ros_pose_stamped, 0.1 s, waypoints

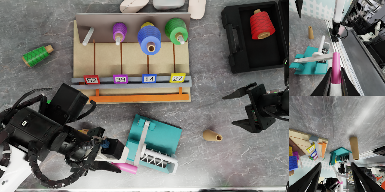R 297 -269 136, -8 49 -87, -94 -34 -10, 69. L 167 42 202, -46 -76 -46, -87 29 40, 19. Camera 278 -4 719, 10 -3 -99, 0 -100 3
right_pose: {position: {x: 0.2966, y: -0.2686, z: 0.1362}, orientation: {x: -0.798, y: 0.544, z: 0.180, w: 0.188}}
right_gripper: {position: 0.0694}
left_pose: {position: {x: 0.1669, y: 0.0418, z: 0.2022}, orientation: {x: 0.579, y: -0.628, z: 0.142, w: 0.500}}
left_gripper: {position: 0.0194}

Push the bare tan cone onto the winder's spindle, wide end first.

right_pose: {position: {x: 0.2367, y: -0.2787, z: 0.1212}, orientation: {x: -0.807, y: 0.533, z: 0.181, w: 0.179}}
right_gripper: {position: 0.0680}
left_pose: {position: {x: 0.1663, y: 0.0420, z: 0.2016}, orientation: {x: 0.578, y: -0.631, z: 0.143, w: 0.498}}
left_gripper: {position: 0.0128}
